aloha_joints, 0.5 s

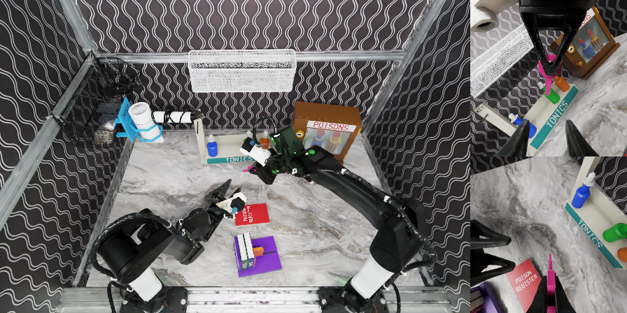R joints 34 98 87 -38 -17 -22, 354 -3 219, 35 60 -72, 88 -47 4, 7. L joints -43 94 17 81 -11 42, 311 64 179, 85 -52 6, -35 -66 -67, 41. Camera -122 51 888, 62 1 -78, 0 -100 -1
[-0.753, 1.640, 0.301, 1.417, -0.197, 0.739, 0.44, 0.598, 1.706, 1.517, -0.668, -0.298, -0.381, 0.07]

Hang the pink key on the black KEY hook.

[-0.753, 1.640, 0.301, 1.417, -0.197, 0.739, 0.43, 0.599, 1.736, 1.544, -0.686, -0.338, -0.364, 0.00]
